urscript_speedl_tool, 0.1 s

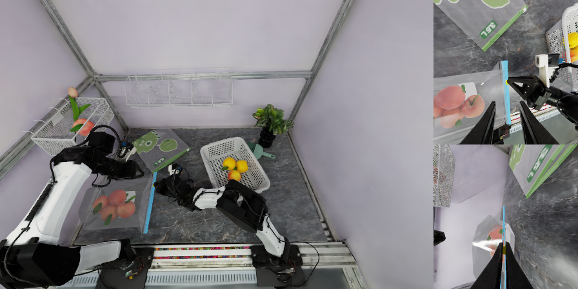R -289 689 323, -87 32 38, 40 91 13, 7. L -336 582 317, 28 92 27, 96 -27 -5, 34. Camera 791, 0 77 64, 100 0 0

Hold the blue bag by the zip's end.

speedl(in_tool([-0.003, 0.003, -0.002, 0.00, -0.03, 0.02]), a=5) # right
rq_move(250) # right
speedl(in_tool([0.139, -0.023, 0.142, -0.07, -0.27, 0.06]), a=5) # left
rq_move(159) # left
